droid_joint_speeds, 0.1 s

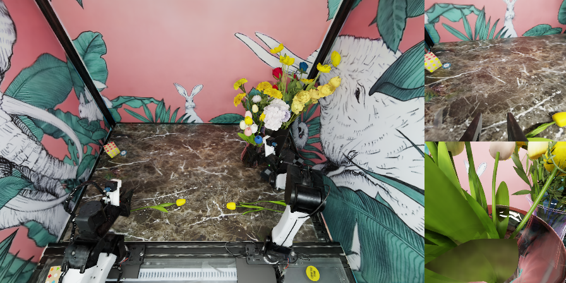R joints -13 106 38 63 -46 -3, 450 -286 163, 85 53 -5, 53 -85 1, 93. L joints -4 2 19 -38 5 2, 195 273 180, 92 -17 -35, -18 -98 0, 28. Camera -118 -53 882, 63 -2 -77, 0 -100 2

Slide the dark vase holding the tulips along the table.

[0.01, 0.00, 0.00, 0.00, 0.01, 0.02, 0.07, 0.00, 0.00, 0.00, 0.00, 0.00, 0.00, 0.70]
